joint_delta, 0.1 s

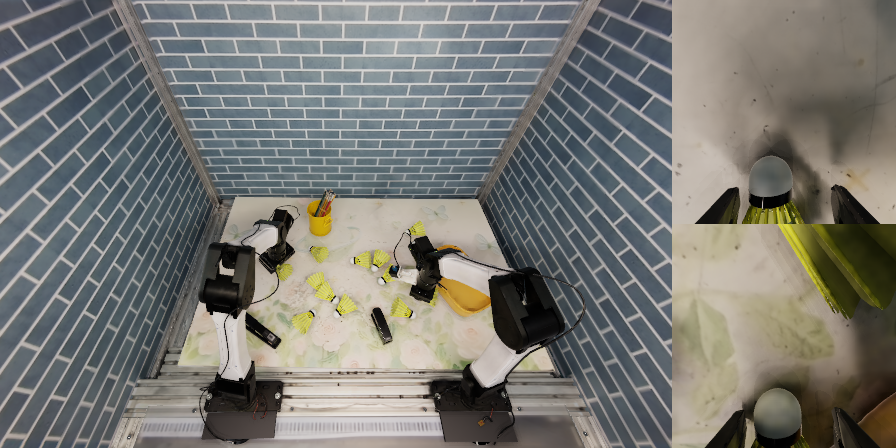R joints 18 99 57 -40 7 -48, 304 -227 26, 15 -7 -99, 90 -41 17, 53. L joints -10 117 82 -46 -10 -58, 409 267 31, 17 14 -98, 75 -66 3, 58. Camera -122 62 883, 64 0 -77, 0 -100 0

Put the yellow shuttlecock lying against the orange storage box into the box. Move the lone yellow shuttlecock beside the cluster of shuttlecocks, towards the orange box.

R501501489505500499499 L504521487505494498499
